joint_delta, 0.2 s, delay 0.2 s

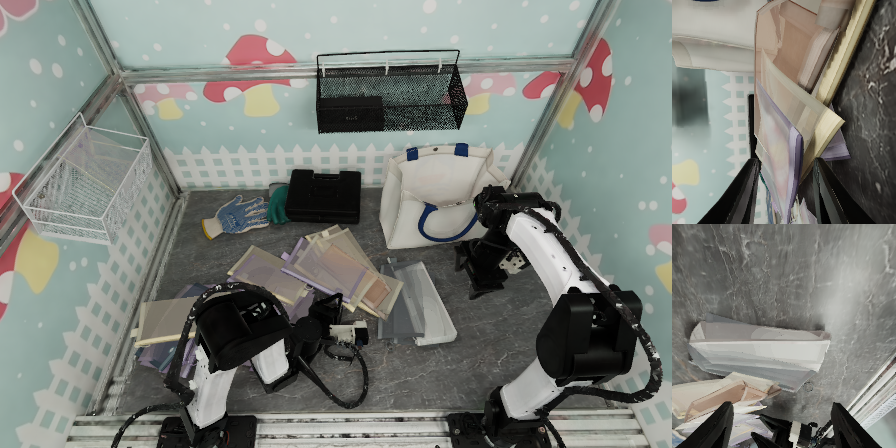R joints 2 93 82 -80 -9 82, 276 -266 165, -3 15 -99, -98 -18 0, 70. L joints -55 115 20 80 -24 78, 284 27 53, 84 -48 -25, -28 2 -96, 37. Camera -150 27 886, 64 0 -77, -1 -100 -1

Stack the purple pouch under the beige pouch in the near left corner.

R500500500500500500501 L505506509495508504499
